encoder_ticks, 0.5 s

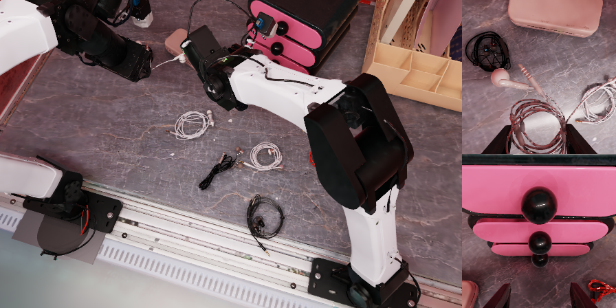R joints 54 122 91 -34 55 59, 390 -4 109, 81 -28 -52, -32 -95 2, 53. L joints -10 75 58 -52 2 1, 286 246 131, 36 -10 -93, -22 -98 1, 48. Camera -89 -65 704, 39 11 -92, 27 -96 0
2664,3431,3081,1665,2672,2722,53,1931,2901,2714,1460,2067,2063,48

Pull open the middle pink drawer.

2617,3462,3105,1710,2657,2673,52,1931,2901,2715,1460,2067,2063,31
